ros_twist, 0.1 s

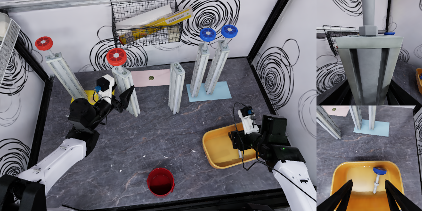R 301 -305 142, 60 14 -78, 22 -98 -1, 70. L 431 126 297, 79 -61 7, -61 -79 -3, 61. Camera 15 4 865, 50 1 -87, -1 -100 -1

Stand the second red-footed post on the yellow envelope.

right_twist: {linear: {x: 0.017, y: -0.036, z: -0.032}, angular: {x: -0.07, y: 0.45, z: -0.19}}
right_gripper: {position: 0.070}
left_twist: {linear: {x: 0.068, y: 0.097, z: 0.015}, angular: {x: -0.05, y: 0.01, z: 0.53}}
left_gripper: {position: 0.039}
